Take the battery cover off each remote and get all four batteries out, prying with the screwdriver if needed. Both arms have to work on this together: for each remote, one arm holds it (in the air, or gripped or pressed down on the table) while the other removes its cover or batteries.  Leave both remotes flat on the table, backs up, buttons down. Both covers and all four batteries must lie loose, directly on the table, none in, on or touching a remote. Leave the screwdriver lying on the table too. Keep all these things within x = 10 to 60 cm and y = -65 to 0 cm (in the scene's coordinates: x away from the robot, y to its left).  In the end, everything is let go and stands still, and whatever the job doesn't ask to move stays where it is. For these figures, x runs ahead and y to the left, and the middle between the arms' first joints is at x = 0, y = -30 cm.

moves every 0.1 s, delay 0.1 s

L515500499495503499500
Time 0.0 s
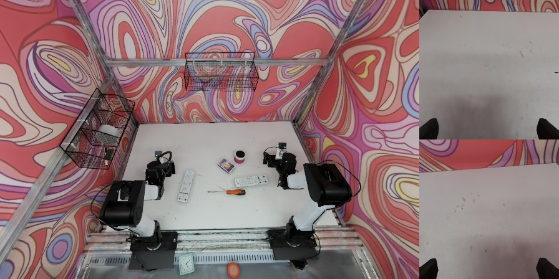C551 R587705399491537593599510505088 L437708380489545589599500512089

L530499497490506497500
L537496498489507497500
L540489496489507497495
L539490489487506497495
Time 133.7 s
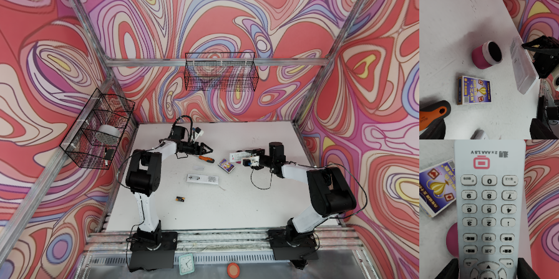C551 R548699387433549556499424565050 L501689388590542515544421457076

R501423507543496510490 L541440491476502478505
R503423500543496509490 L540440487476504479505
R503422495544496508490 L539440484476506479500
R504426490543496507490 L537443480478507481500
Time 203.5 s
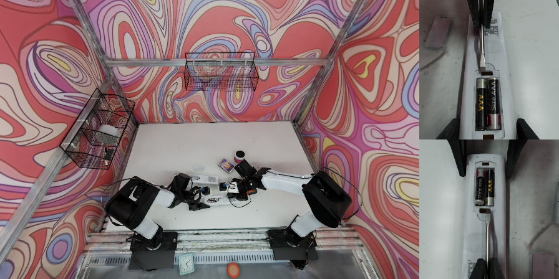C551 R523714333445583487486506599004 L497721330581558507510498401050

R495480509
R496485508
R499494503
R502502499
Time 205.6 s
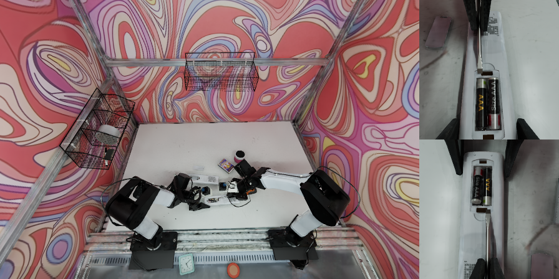C551 R522715334445582487486506599004 L497721330581558507510498401050

R499505498
R499506498499501498497
R500507497
R502508496498501496497
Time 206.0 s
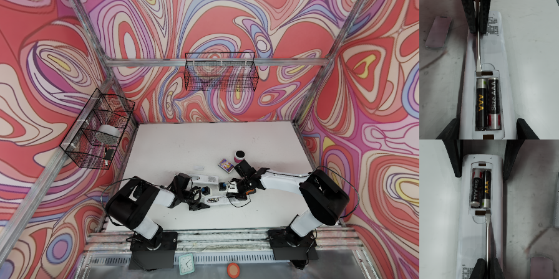C551 R521716334444582488485505599004 L497721330581558507510498401050

R504510495497501495497
R506512493497501493497
R507514492496502492497
R508513492497502492497
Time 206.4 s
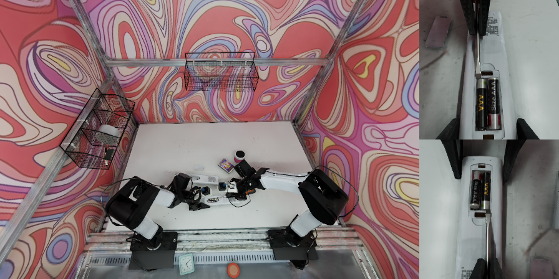C551 R521716334443581487485505599004 L497721330581558507510498401050

R508513492497502492497
R508513492497501492497
R508513492497501492497
R508513493497501492497
R508513492497501492497
R508513493497501492497
R509513493497501492497
R504510493497500495497
R500506493498500497497
R496503493498499499497
R492500493499498501497
R492501493499497506497
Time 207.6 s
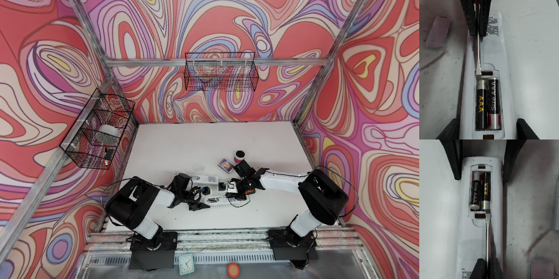C551 R521716334443581487486505599004 L497721330581558507510498401050

R491501494498497512497
R491500494498497513497
R489498494499496513497
R488496495500496511497
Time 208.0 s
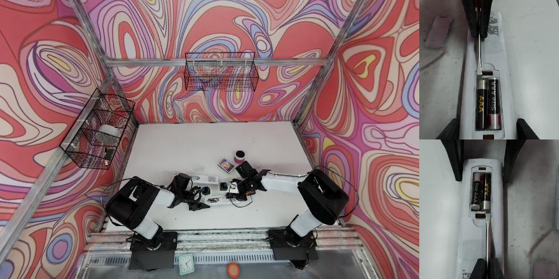C551 R521717334438577487486505599004 L497721330581558507510498401050

R488495495500496511497
R488494495500496512497
R488494495500495513497
R488493495499495513497
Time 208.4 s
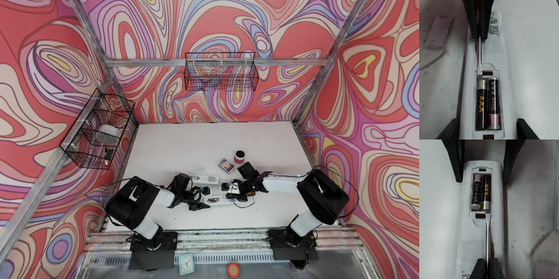C551 R521717334433574487486504599004 L497721330581558507510498401050

R488493495499496512497
R489493494499496511497
R490493494499496511497
R490493494498496510497
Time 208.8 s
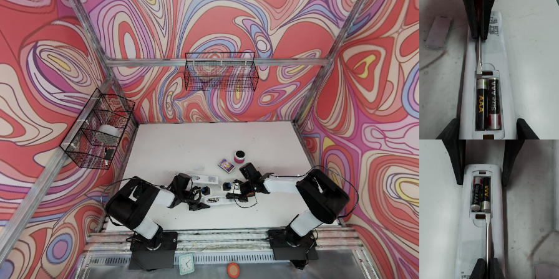C551 R521717334429570487486504599004 L497721330581558507510498401050

R491493494498496510497
R491494494498496508497
R491494494498496508497
R491494494498496507497
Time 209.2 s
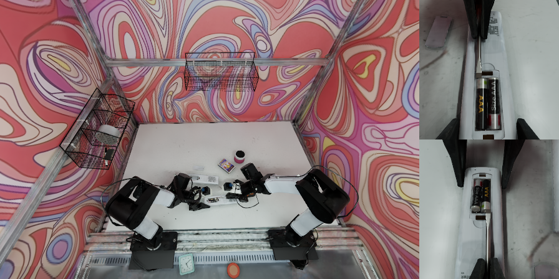C551 R521717334427568487486504599004 L497721330581558507510498401050

R491494494498496507497
R491495494498496506497
R491494494498496506497
R491494493498496506497
R491494494498496506497
R491495494498496507497
R492494493498496508497
R492494493498496509497
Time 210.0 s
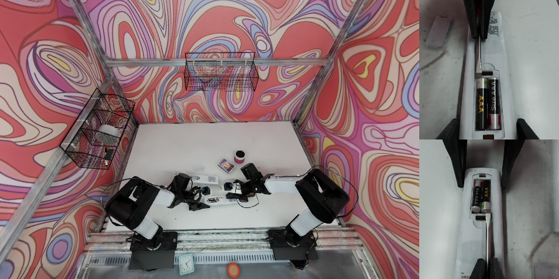C551 R521717334427567487486504599004 L497721330581558507510498401050

R493495493498497510497
R493496493498497508497
R493497493498497506497
R494498493497497504497
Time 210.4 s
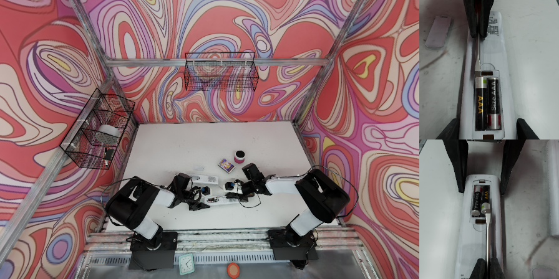C551 R520716334423563487485503599004 L497721330581558507510498401050

R494499493497497504497
R494499493497497504497
R494499493497497503497
R495499493498496503497
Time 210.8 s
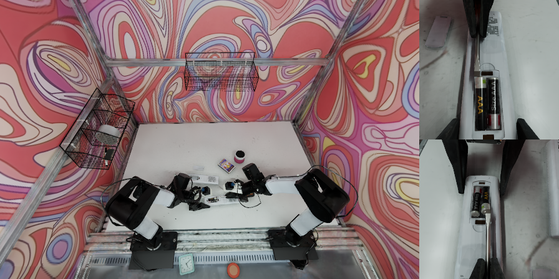C551 R520716334423562487485503599004 L497721330581558507510498401050

R495499493498496503497
R497499494498497503497
R499499496497498502497
R501499497497499502497
R503499498497500501497
R508495498498500496497
R513492498498499491497
R516485498499499492497
R515476501501499495497
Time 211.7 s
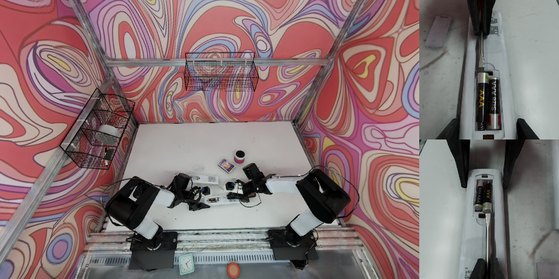C551 R523716333427567484486508599004 L497721330581558507510498401050

R517466513502500498497
R520461523502500499497
R520470533502501498497
R520480534502500498497
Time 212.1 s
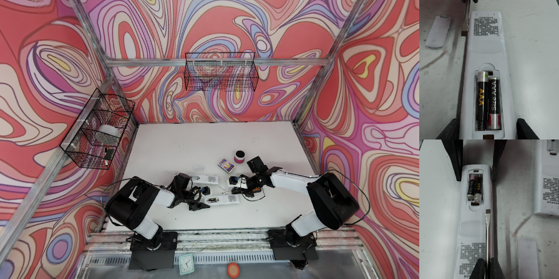C551 R529707341429570489490505599004 L497721330581558507510498401050

R517492530500499497497
R517503530498498496497
R517506532499498497497
R517507533501499498497
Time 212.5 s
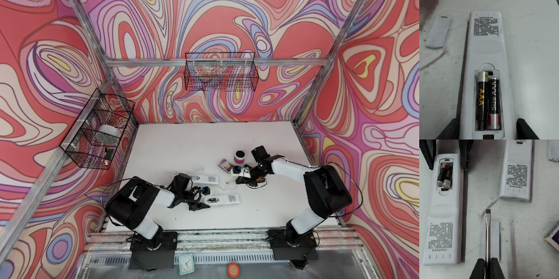C551 R535709352432573489491507599004 L497721330581558507510498401050

R515511526
R510513518502498499497
R506513513
R504509513503498500497
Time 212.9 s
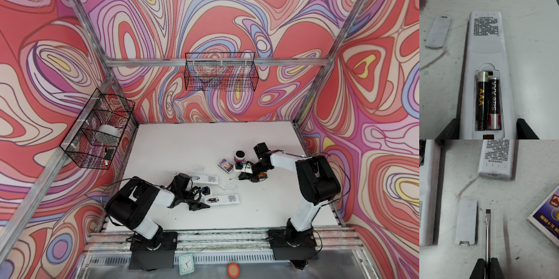C551 R539716358435575487492509599004 L497721330581558507510498401050

R502502513504499501497
R501500512504500502497
R499500510504500502497
R499502508503500502497
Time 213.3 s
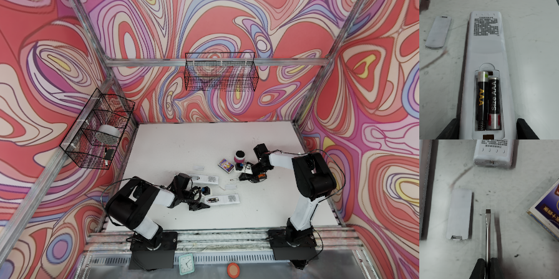C551 R540718360435575488491508599004 L497721330581558507510498401050

R499501506
R499502504
R500503503
R500504502
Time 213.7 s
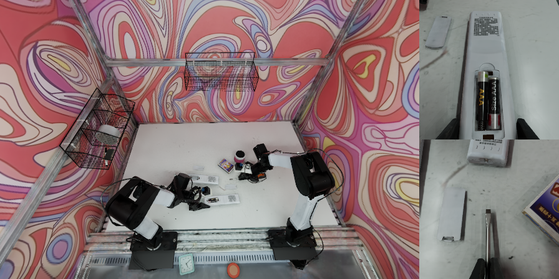C551 R539720361435575490491506599004 L497721330581558507510498401050

R501505501
R500503501
hold
R500498501
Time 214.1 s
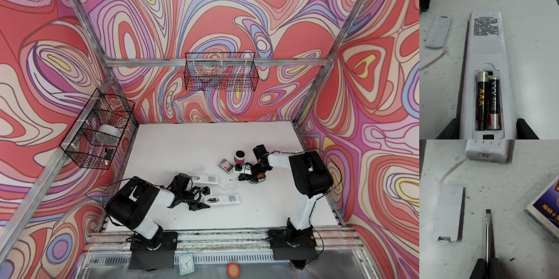C551 R539722361435575490491506599004 L497721330581558507510498401050

R501498501
hold
hold
hold
R499498499
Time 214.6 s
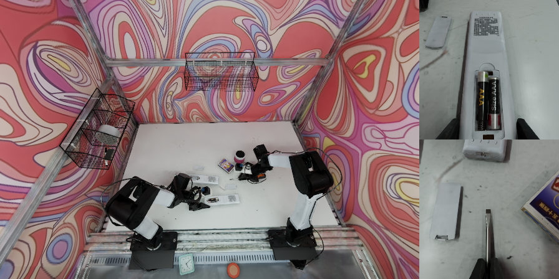C551 R540722362435575490491506599004 L497721330581558507510498401050

R499498499
R499499499
R499499499
R499499499
R499499499
R499499499
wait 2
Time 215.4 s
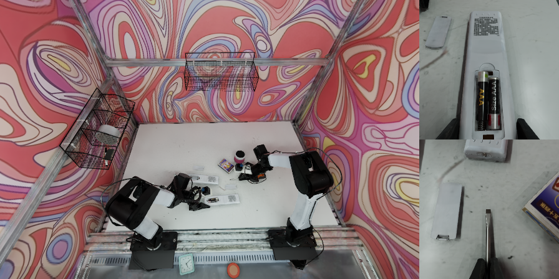C551 R540721361434575490491506599004 L497721330581558507510498401050

R499499500500500501515
R499499500500500501515
R500500500500500500512
hold
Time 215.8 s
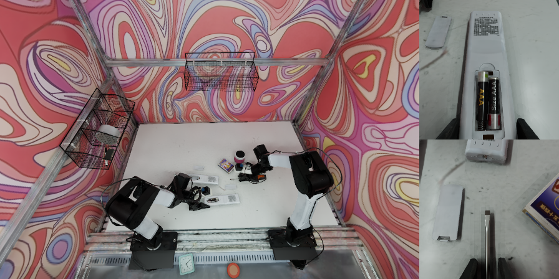C551 R540721361434574489491506599017 L497721330581558507510498401050

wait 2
R500493500
R500485501
R500474501
R499463503
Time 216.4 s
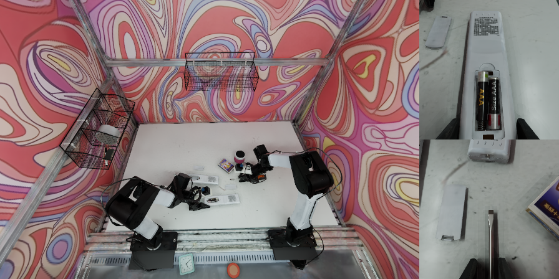C551 R540720360434574487491509599017 L497721330581558507510498401050

R486454498504500502500
R473452491504500503500
R463464482503500504500
R458476477501500505500
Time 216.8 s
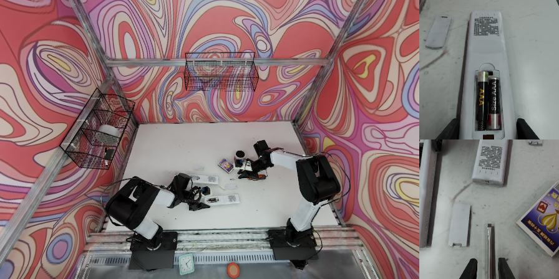C551 R534708359433573490489504599017 L497721330581558507510498401050

R460487476501501506500
R472492486501503505500
R472490487502503507509
R469487486503503509509
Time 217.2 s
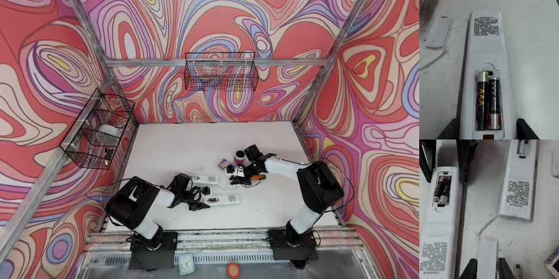C551 R524708349431571486487507599021 L497721330581558507510498401050

R464487480503502510505
R469486486504501509500
R470486486504502510506
R472487485503502511506
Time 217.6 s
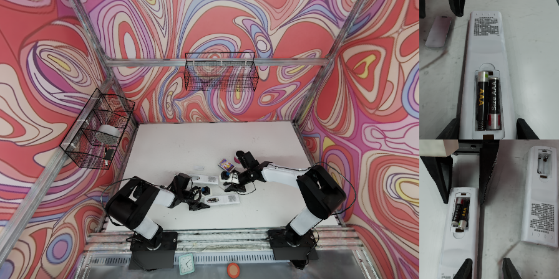C551 R516708341427567485486507599028 L497721330581558507510498401050

R473488482503502511500
R473487484503501511500
R479485493504502510500
R483488499504502509500
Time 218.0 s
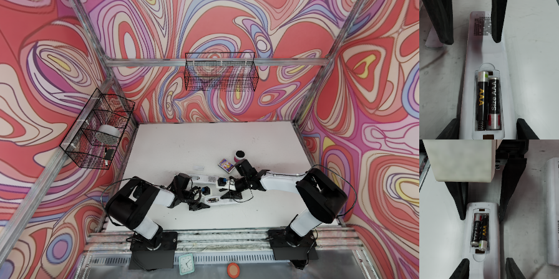C551 R511710333424563482485509598031 L497721330581558507510498401050

R486491501505502509500
R487494500505501508500
R488496499504501507500
R489496500504501506500
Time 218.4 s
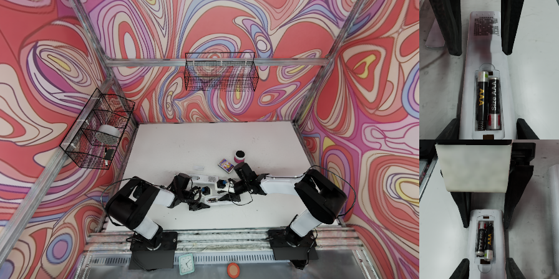C551 R510710331421560484485508599031 L497721330581558507510498401050

R489498499503501505500
R490500499503500505500
R490500499503500505500
R492498501503501504500
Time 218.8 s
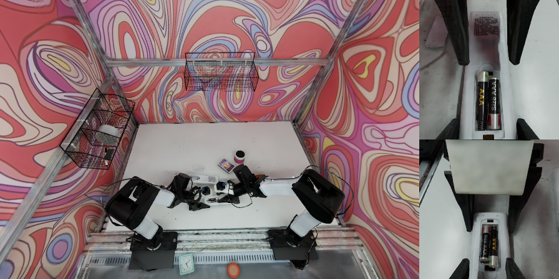C551 R509712330420558483485508599031 L497721330581558507510498401050

R492495502503501504500
R492493503503501504500
R493493504503501504500
R494494503503501503500
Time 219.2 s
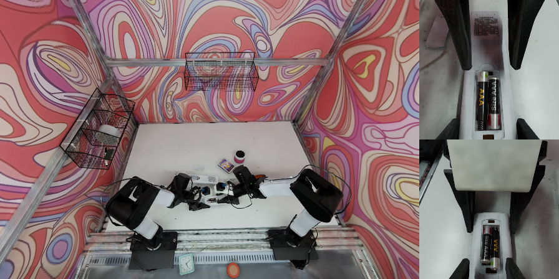C551 R508712330420557484485507599031 L497721330581558507510498401050

R494494502503500503500
R495495502502500502500
R497497502
R498498502
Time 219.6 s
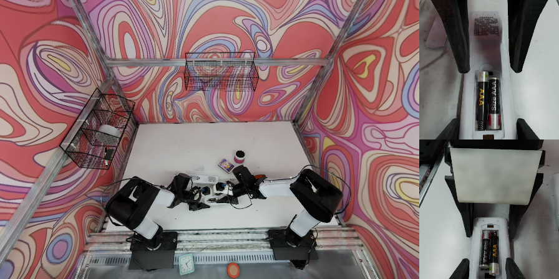C551 R507711330419556484485506599031 L497721330581558507510498401050

R499499502
hold
hold
hold
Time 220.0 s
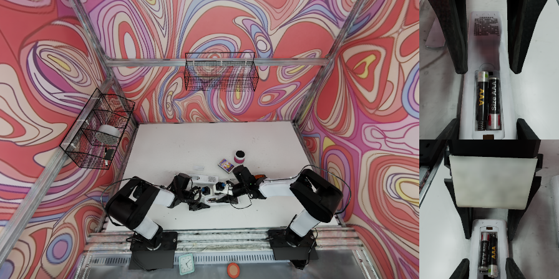C551 R507711330418556484485505599031 L497721330581558507510498401050

R498505501501501500500
R497509501
R497509501
R499510500
R500508501
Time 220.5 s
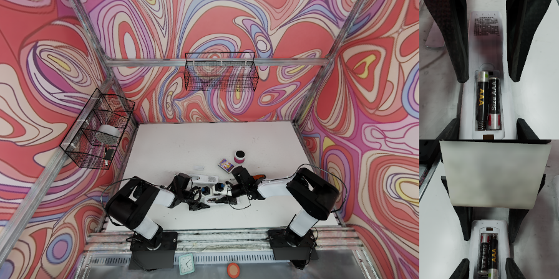C551 R506713330418555484485505599031 L497721330581558507510498401050

R500508501
R500508501
R500508501
R501507501
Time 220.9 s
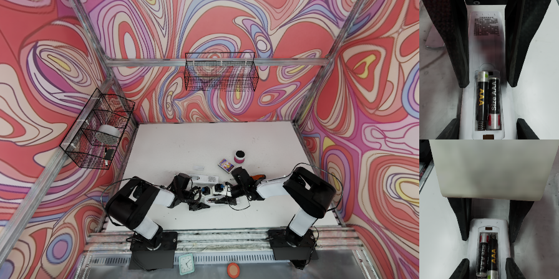C551 R505715330418555485485505599031 L497721330581558507510498401050

R503508500499502498500
R505509499499502497500
R504508499499502497500
R504507499499502498500
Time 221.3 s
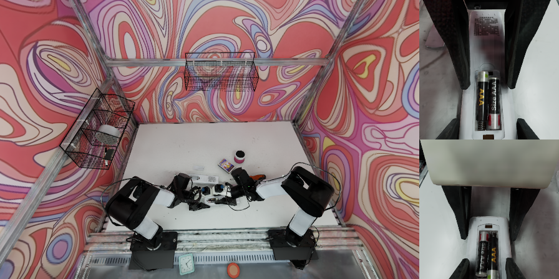C551 R506716330418556485486505599031 L497721330581558507510498401050

R503506499
R503505499
R502505500
R502505500
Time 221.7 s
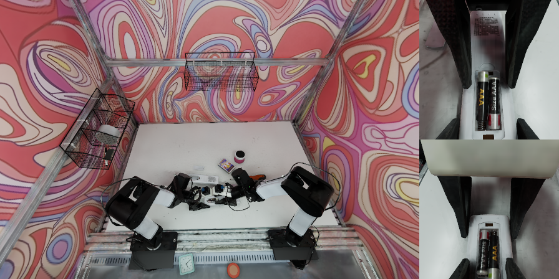C551 R506716330418556486486506599031 L497721330581558507510498401050

R502505500
R503505499
R503504499
R503504499
